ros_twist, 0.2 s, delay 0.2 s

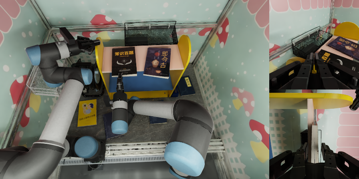R 334 99 413, 100 -1 1, -1 1 100, 30. L 465 213 555, 56 -77 -29, -81 -58 -1, 4. Camera -103 46 1075, 48 -3 -88, -4 -100 1

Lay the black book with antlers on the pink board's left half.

right_twist: {linear: {x: 0.053, y: -0.026, z: 0.025}, angular: {x: 0.00, y: 0.00, z: 0.00}}
right_gripper: {position: 0.030}
left_twist: {linear: {x: 0.000, y: 0.000, z: 0.000}, angular: {x: 0.00, y: 0.00, z: 0.00}}
left_gripper: {position: 0.004}
